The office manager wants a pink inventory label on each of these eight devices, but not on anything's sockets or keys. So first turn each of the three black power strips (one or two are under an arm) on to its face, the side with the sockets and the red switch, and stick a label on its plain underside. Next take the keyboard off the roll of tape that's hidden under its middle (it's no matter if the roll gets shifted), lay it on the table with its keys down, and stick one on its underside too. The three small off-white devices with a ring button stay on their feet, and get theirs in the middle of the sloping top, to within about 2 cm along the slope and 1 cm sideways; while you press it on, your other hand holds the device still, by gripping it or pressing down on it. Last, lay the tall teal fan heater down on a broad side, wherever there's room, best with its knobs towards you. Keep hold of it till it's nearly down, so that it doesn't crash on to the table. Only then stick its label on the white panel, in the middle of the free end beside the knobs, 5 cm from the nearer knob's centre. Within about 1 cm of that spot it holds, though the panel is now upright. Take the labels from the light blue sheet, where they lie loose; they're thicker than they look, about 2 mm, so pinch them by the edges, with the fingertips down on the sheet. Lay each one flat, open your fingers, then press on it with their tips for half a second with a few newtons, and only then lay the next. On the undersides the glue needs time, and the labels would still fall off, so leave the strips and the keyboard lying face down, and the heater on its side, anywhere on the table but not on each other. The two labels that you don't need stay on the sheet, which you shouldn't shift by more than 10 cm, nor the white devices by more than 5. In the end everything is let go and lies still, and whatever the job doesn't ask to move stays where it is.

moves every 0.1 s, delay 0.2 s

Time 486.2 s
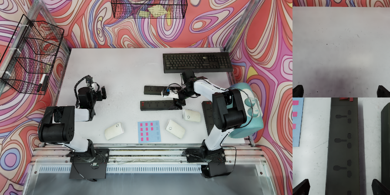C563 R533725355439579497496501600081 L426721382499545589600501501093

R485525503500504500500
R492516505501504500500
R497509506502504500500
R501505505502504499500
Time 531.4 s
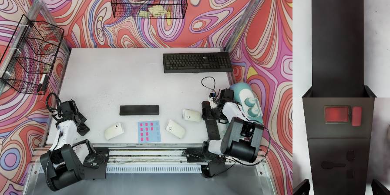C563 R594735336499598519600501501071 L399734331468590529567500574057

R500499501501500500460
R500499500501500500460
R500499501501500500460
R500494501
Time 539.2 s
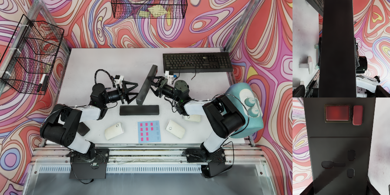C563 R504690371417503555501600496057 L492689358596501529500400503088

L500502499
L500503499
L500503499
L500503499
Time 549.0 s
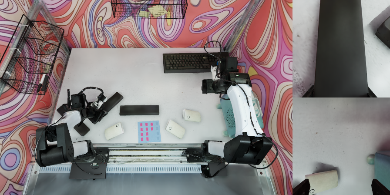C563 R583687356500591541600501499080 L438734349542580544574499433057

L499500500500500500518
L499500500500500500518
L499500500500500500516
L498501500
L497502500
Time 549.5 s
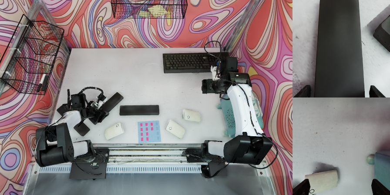C563 R583687356500591541600500499080 L439734349543579544573498432073

L497502500
L496493498
L494484497
L499469495496498501500
L504459493491496499500
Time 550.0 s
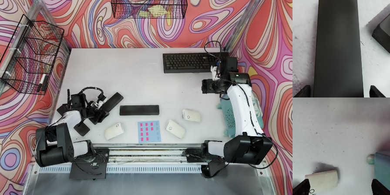C563 R583687356500591541600500499080 L439733349543579544573498432073

L517465490483493497500
L527478485475490495500
L533490480469487496460
L531493479468484497460
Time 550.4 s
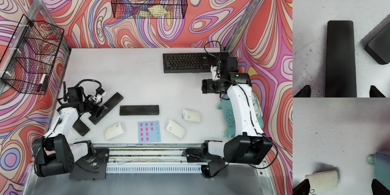C563 R583687356500591541600500499080 L442719351544579543573496432073

L530492480469481501470
L529491480470480503490
L517495484477482504495
L515497482478481506500
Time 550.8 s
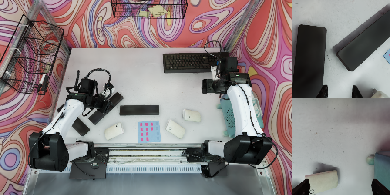C563 R583687356500591541600500499080 L456713347545586524576477440027

L518497479478481508500
L515497483482484508500
L518500482483483510500
L518506479483480512500
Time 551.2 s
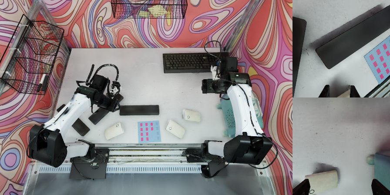C563 R583687356500591541600500499080 L465710342541591512583469453025

L515507482486483512500
L515512482488482513500
L515516482489481514500
L514516484491482514500
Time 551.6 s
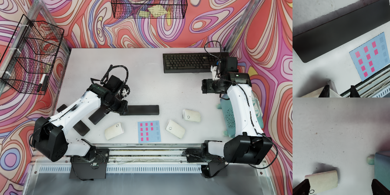C563 R583687356500591541600500499080 L474710336534594502589469466025

L516518482493482514500
L515519482495481515500
L514518483497482514500
L515520482499482514500
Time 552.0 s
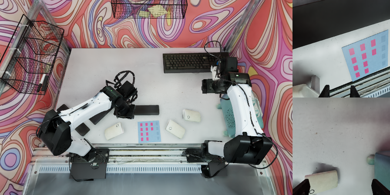C563 R583687356500591541600500499080 L482715328524597495595476479025

L515520482501481514500
L515519483502481513500
L512520485503482512500
L507519490504483511500
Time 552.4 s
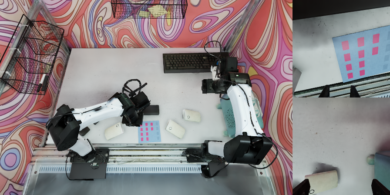C563 R583687356500591541600500499080 L489722319513599493598486489025

L504518493505486510500
L502516495505488509500
L500512498505490508500
L497511501504492507500
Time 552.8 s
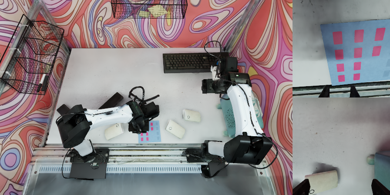C563 R583687356500591541600500499080 L494727313506600494600494500025

L495511504504494506500
L494512505504495505500
L493513503504496506500
L491514502504496506500
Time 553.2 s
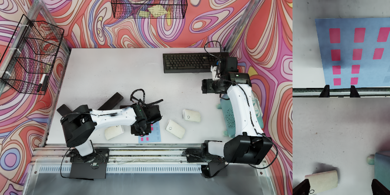C563 R583687356500591541600500499080 L496730312505600495600495505025

L489516500503497507500
L488515500503497507500
L488512501503497507500
L487509501503498507500
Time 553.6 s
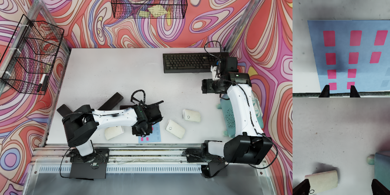C563 R583687356500591541600500499080 L497732312506600496600494506025

L486508502503498508500
L485508501502498508500
L485508501502498508500
L486507500502498507500
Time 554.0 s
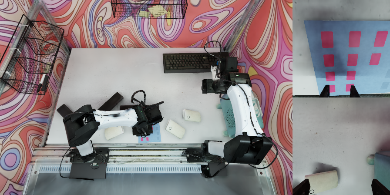C563 R583687356500591541600500499080 L497733312506600497600494506025

L489504500501499505500
L494501500501499503500
L497500500
hold
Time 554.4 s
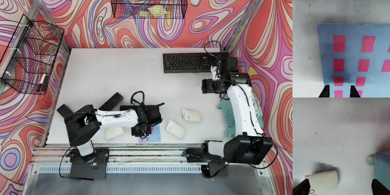C563 R583687356500591541600500499080 L494735312501600499600499508025

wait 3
L501503499
L501506499499502500500
L501508499
L503506500
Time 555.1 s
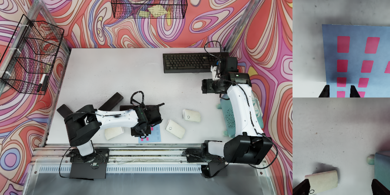C563 R583687356500591541600500499080 L493735312499600499600501508025

L504503500
L505501501500502497500
L505501501500502498500
L505500501
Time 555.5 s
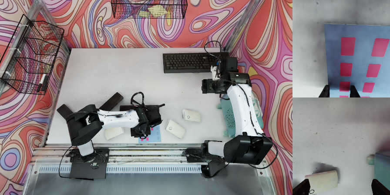C563 R583687356500591541600500499080 L493737312497600499600503508025

L505500501
L505499501
L504499500
L504499500
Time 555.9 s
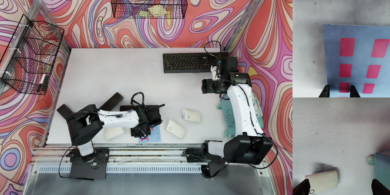C563 R583687356500591541600500499080 L493737312498600499600502507025

L503499500
L502499500
L502499500
L502499500
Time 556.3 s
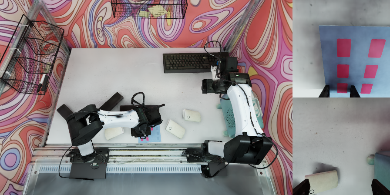C563 R583687356500591541600500499080 L493737312498600499600502506025

L502499500
L502499500
hold
hold
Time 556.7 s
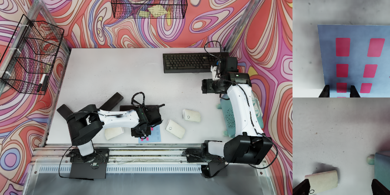C563 R583687356500591541600500499080 L494737312499600499600501506025

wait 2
L499502499
L498505499
L498507499
L497508499
L495509498
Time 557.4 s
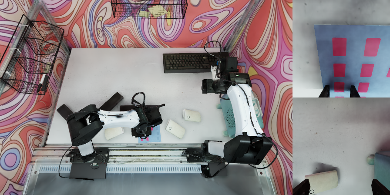C563 R583687356500591541600500499080 L494737312500600499600500506025

L495509498
L495509498
L495509498
L494509498
L494509498
L494507498500499501490
L494506498500499501490
L495507498500499501495
L496507498
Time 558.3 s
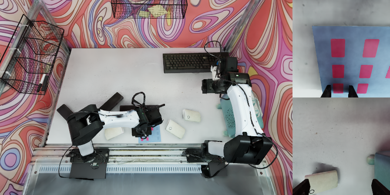C563 R583687356500591541600500499080 L494737312500600499600500506019

L495506498
L495507498
L495503498499500501484
L495502498499500501484
L496502498499500501490
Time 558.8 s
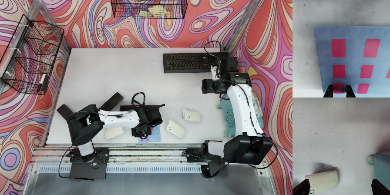C563 R583687356500591541600500499080 L494737312500600499600500506013

L497502498500499500490
L497502498500499500490
L497502498
L497502498
L497501498
L497500498
L500500500
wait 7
L499490500
L499481501500500500490
L490466506500504501490
L482452512500508500490
L467445521500514501490
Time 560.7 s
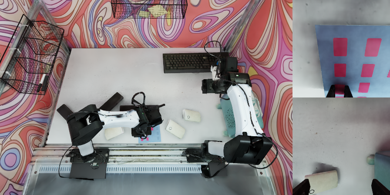C563 R583687356500591541600500499080 L494736312499600499600501506011

L454446528499517502490
L450456525499519504490
L451465519498520505490
L455469515498521505490
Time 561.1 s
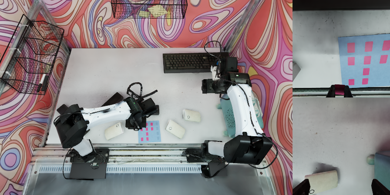C563 R583687356500591541600500499080 L487723320500600499600500497011

L467475512499517503490
L466478510500513502490
L461481509501509502490
L453481511502507502490
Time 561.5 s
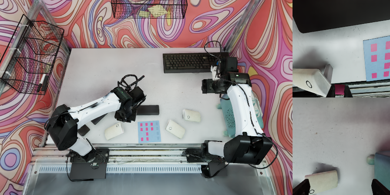C563 R583687356500591541600500499080 L475716326497600496598502482011

L460485506502506502490
L458493500501502502490
L456499497500499502490
L449502497501495502490
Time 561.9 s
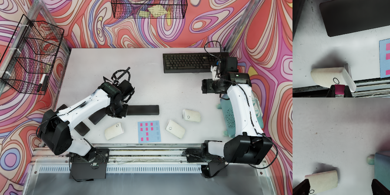C563 R583687356500591541600500499080 L465712330498600497598502479011

L461499498502496501490
L463500497502496501490
L461502498502495501490
L453505497502492501490
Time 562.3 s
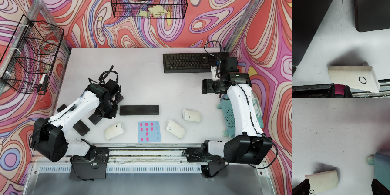C563 R583687356500591541600500499080 L452714330498600496599502486011

L463502498503495500490
L465502499504495500490
L463503500504495500490
L456506498503493500490
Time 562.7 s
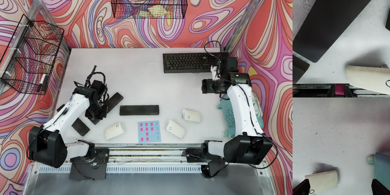C563 R583687356500591541600500499080 L439716329498600495600501496011

L467504499503496501490
L468503499503497501490
L464504500503496500490
L456505499503493500490
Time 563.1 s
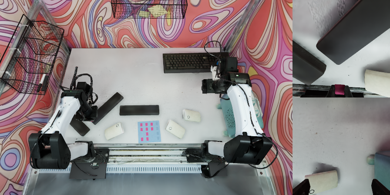C563 R583687356500591541600500499080 L427718328500600495600501507011

L468504499503496500490
L472507499503498501490
L473509499502498501490
L471510499501496500490
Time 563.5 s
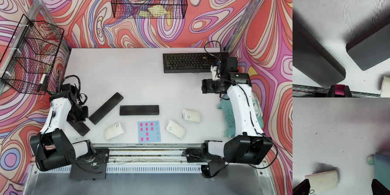C563 R583687356500591541600500499080 L415720328500600497599500517011

L474508500501497500490
L480506501
L487506501503500501490
L491507501
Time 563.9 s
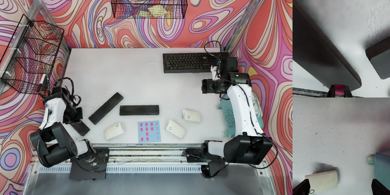C563 R583687356500591541600500499080 L407724328501600497597500523011

L494508500
L494508501
L494507501501499500490
L494507501
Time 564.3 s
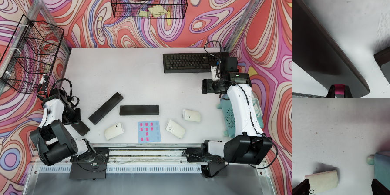C563 R583687356500591541600500499080 L405726328501600498597500523011

L494507500
L496504500
L497502500
L498500500
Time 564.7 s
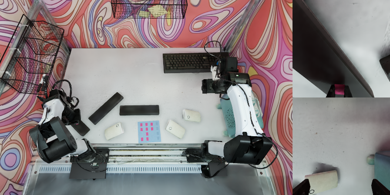C563 R583687356500591541600500499080 L403729328501600497597500524011

hold
hold
L499499498
hold
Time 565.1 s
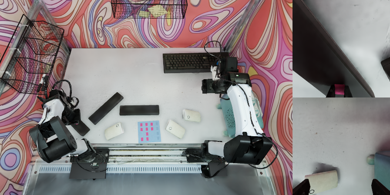C563 R583687356500591541600500499080 L403729328500600498597500523011

hold
hold
hold
hold
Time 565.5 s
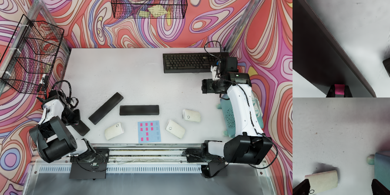C563 R583687356500591541600500499080 L403729328501600498597500524011

hold
hold
hold
hold
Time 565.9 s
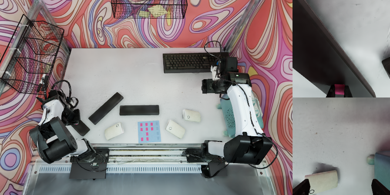C563 R583687356500591541600500499080 L403729328501600499597500524011

L501503499
L501506498
L501505499
L499504501
L498503503
L498504503
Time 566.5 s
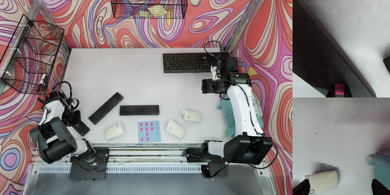C563 R583687356500591541600500499080 L403730327501600497597499524011

L500500500500500500490
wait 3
L500500501500500500514
L500500501500500500511
L500500501500500500509
hold
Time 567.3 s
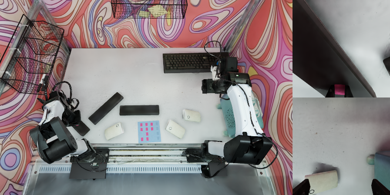C563 R583687356500591541600500499080 L403730327501600498597499524017

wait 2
L499495500
L499490500
L499490500
L498491502
L498493502
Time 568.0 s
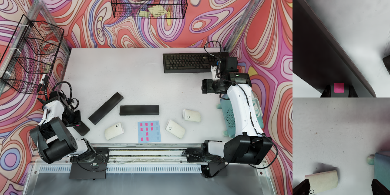C563 R583687356500591541600500499080 L404730326502600497597499524022

L498495502
L498495502
L498495503
L498495503
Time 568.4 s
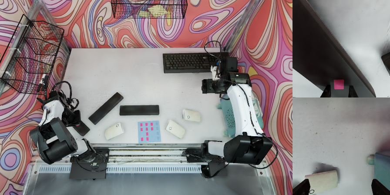C563 R583687356500591541600500499080 L404729326502600497597499524022

L498497502
hold
hold
hold
